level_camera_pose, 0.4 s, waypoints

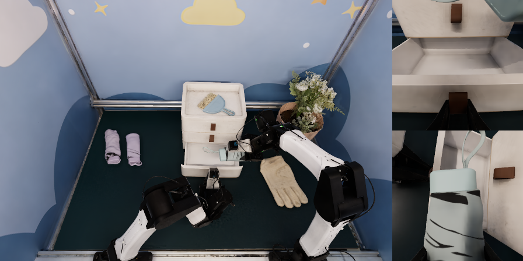R 193 741 494, -48 85 21, -8 -29 95, 50. L 79 844 445, 3 24 97, 100 0 -3, 20. Camera 885, 1 77 64, 100 -1 0
R548685373452585521492471595050 L520711361503524597600500497020

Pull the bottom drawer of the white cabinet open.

R534684377451583526494467594009 L519710357502524597600501498005
